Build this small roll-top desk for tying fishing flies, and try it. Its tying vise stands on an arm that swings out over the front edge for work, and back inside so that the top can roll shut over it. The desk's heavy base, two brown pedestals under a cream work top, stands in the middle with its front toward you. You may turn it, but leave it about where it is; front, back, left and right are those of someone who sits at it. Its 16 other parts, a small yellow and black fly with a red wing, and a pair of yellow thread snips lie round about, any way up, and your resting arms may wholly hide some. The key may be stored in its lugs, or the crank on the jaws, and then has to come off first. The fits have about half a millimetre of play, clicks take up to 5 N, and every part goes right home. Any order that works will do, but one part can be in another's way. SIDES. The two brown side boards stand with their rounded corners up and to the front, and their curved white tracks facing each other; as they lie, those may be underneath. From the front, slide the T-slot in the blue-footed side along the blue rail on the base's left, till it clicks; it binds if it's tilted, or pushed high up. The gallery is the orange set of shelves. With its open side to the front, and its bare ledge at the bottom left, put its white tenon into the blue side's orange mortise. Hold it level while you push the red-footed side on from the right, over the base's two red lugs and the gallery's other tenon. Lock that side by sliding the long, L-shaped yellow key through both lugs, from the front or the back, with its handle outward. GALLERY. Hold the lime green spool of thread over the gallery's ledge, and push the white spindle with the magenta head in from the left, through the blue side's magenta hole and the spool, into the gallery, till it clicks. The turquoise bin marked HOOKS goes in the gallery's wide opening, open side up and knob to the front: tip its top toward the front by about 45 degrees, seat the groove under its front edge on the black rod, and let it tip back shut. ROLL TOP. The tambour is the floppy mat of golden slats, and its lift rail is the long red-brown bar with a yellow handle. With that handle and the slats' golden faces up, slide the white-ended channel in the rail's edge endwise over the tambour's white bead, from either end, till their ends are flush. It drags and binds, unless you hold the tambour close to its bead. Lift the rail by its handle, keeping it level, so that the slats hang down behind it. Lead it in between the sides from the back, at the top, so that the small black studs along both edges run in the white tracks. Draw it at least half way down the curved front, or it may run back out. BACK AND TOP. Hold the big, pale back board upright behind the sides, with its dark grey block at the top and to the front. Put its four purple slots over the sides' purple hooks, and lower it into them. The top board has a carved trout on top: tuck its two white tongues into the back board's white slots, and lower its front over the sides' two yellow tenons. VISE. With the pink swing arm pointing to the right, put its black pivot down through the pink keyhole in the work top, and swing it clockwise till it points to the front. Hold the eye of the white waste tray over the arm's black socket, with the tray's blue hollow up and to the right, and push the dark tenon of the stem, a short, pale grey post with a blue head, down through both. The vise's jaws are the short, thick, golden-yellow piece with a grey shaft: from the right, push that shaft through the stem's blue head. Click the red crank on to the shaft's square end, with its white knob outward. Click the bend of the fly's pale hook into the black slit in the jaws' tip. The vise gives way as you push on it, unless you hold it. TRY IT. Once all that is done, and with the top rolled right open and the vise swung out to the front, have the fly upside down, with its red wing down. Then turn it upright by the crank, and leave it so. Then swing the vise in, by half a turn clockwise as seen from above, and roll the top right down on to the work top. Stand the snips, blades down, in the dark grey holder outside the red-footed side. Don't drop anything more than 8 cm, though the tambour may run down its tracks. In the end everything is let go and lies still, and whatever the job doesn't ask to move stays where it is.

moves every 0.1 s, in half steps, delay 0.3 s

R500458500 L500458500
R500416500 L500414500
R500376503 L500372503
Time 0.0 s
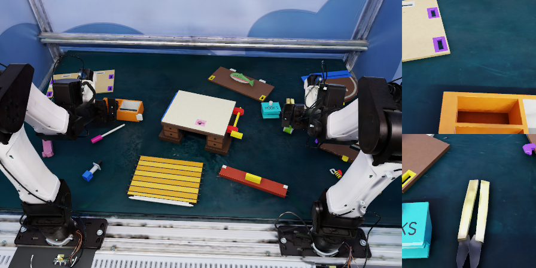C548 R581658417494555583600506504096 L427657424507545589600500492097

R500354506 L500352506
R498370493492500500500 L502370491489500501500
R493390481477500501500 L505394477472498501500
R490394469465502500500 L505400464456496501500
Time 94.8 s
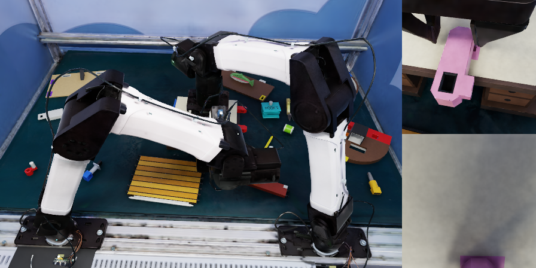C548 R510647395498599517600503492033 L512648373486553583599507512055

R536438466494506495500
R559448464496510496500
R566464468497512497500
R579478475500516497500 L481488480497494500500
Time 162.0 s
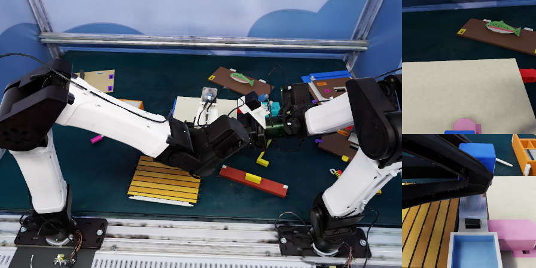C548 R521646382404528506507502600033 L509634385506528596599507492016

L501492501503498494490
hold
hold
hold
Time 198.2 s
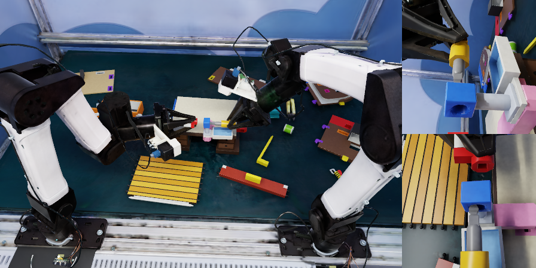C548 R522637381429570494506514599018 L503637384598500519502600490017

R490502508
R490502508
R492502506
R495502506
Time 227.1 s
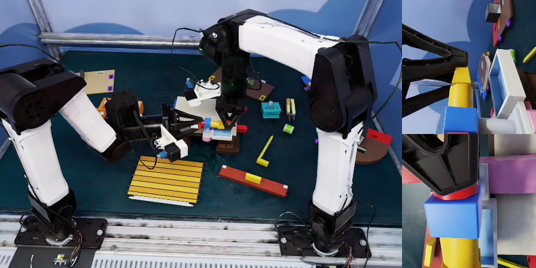C548 R523639383497599487517514598025 L508637382599502516500600491017

R474498511505504510500 L504498490501506499490
R474498511505504510500 L504498490501506499490
R479498508505502507514 L505496491501506499490
R485498505503502506514 L504498490501506499490
R490500502502502504509 L505496491501506499490
R494500492497500503500 L504496493
R497500492496500502500 L504498493
R497500492 L505498491
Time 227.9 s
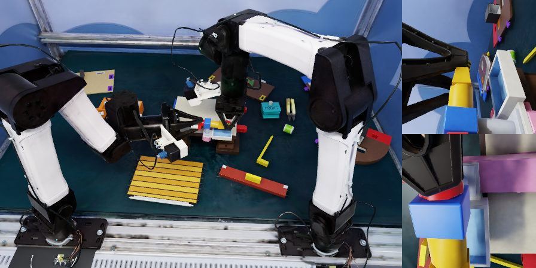C548 R523639384498599489517511598038 L508637382599502516500600491017

R497500492 L505498491
R497500492 L504496493
R497500492 L504496493
R497500492 L504496493
R497500492 L505498491
R497500492 L505498491
R497500492 L504498493
R497500492 L504496493
R497500492 L504496493
R497500492 L505498491
R497500492 L505498491
R497500492 L504498493
R497486492 L504496493
R498472493 L504498493
R508462494 L505498491
R518458492 L504496493
R554466485490502491500
R588474474486504479500
R602476468486504477500
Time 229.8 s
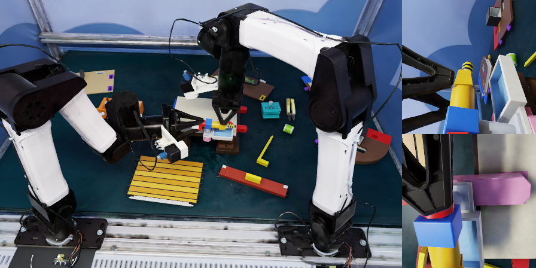C548 R518635386490599493515509598038 L508636381599501515500600492017

R597476467487504475500
R593474463487502475500
R590478460485502475500
R590480460485504475500
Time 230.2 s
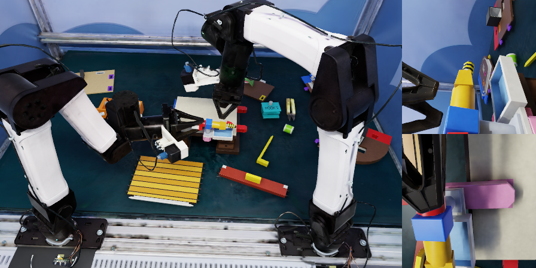C548 R519633388486599493515509599038 L508636381599501515500600492017

R589478462486504477500
R587476460487504475500
R587476457487502475500
R589478459487504475500
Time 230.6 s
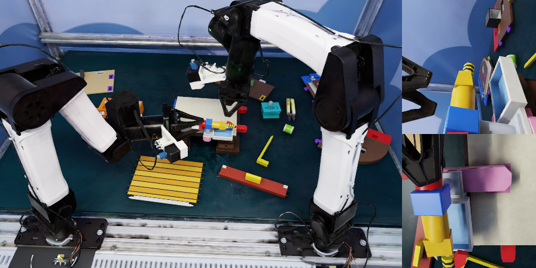C548 R522631388486599493514509599038 L508636381599501514500600492017

R584482460486504477500
R579486461485504475500
R573490458485504475500
R570492458485504475500
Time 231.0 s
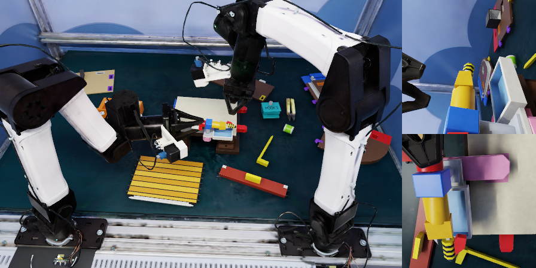C548 R525629388486599494514508599038 L508636381599501514500600492017

R569492460485504475500
R569490460485504475500
R565492461486504477500
R553494462488502478500
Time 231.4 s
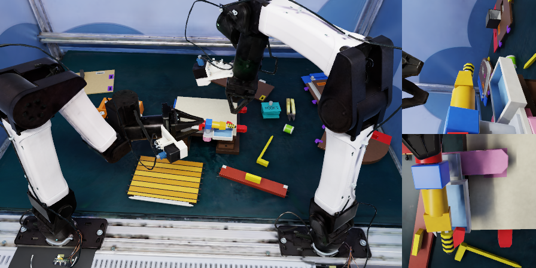C548 R526628388486599494514508599038 L508636381599501514500600491017

R539498465486500482500
R527504470487500485500
R519506476488500489500
R511506485490500493500
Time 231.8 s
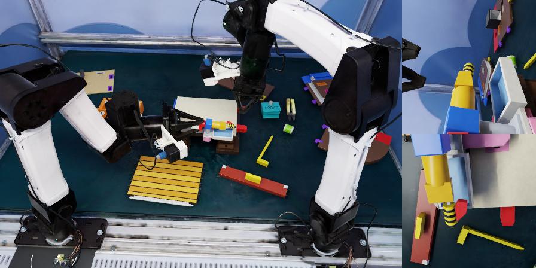C548 R531627386491599493516508598038 L508636381599501513500600491017

R505506488493500496500
R504506490494500497500
R502506491494500497500
R501504493
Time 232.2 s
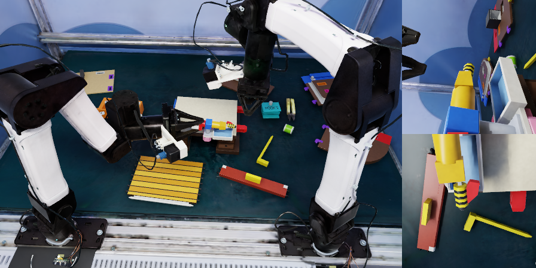C548 R534627384495599490516510598038 L508636381599501513500600491017

R503502494
R503502494
R503502494
R503502494
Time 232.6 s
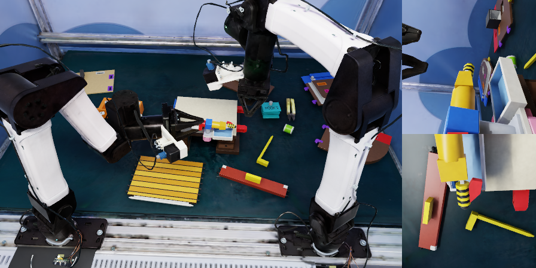C548 R534627383496599489516511598038 L508636381599501513500600491017

R503502494
R503502494
R503500494
R503500494
R503500494
R503498494
R503498494 L500510500490500502490
R503498494 L500518497479500505490
R503498494 L500522497471502509490
R503498494 L500528497464502510490
R503498494 L499530499460502512490
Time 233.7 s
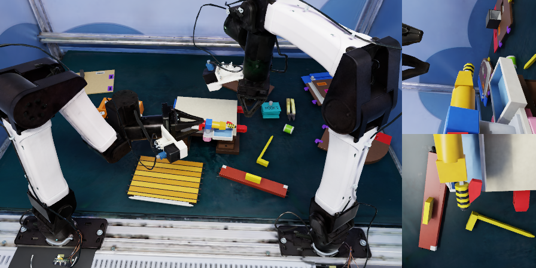C548 R534627383496599489516512598038 L508636381599501513500600491017

R503498494 L497532497455500514490
R503498494 L496534499453500514490
R503498494 L496536502450500517490
R503498494 L494536500448500515490
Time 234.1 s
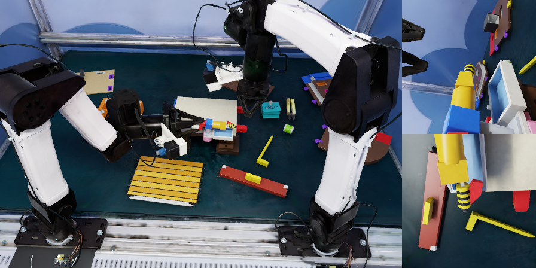C548 R534628383496599489516512598038 L509636381599502512500598482017

R503498494 L496536499447498517490
R503498494 L494536497447498517490
R503498494 L494536497447498517490
R503498494 L493536496446498518490
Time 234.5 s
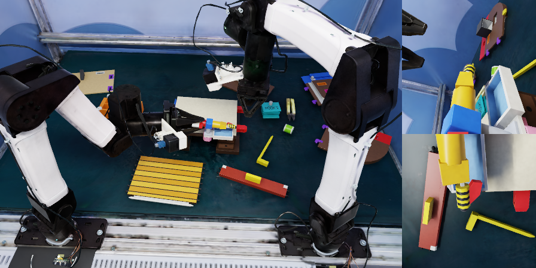C548 R534628383496599489516512598038 L509636382599505510498595467017

R503498494 L494534495446496518490
R503498494 L493534493446496518490
R504500493 L493534493444498517490
R504500493 L493534493444498517490
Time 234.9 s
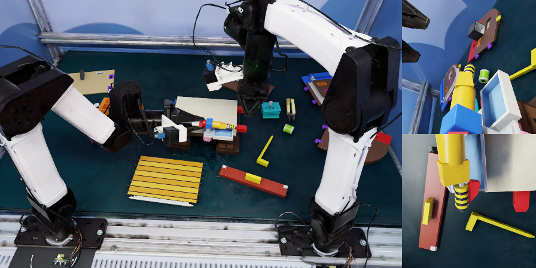C548 R534627384496599489516512598038 L509636382599509508496588452017

R504500493 L491532492444498517490
R504500493 L491532492444498517490
R504500493 L491532492443496518490
R504500493 L491530492443496518490
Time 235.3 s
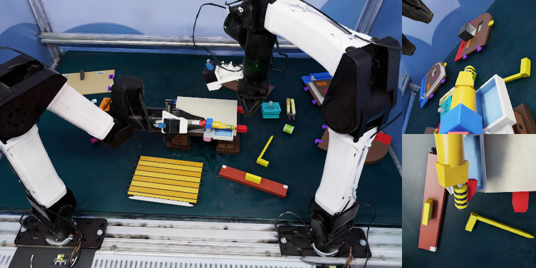C548 R534627384496599489516511598038 L509636382599513506494578438017

R504500493 L491530492443496518490
R504500493 L491530492441496517490
R504500493 L491528489441496517490
R504500493 L491526489441496517490
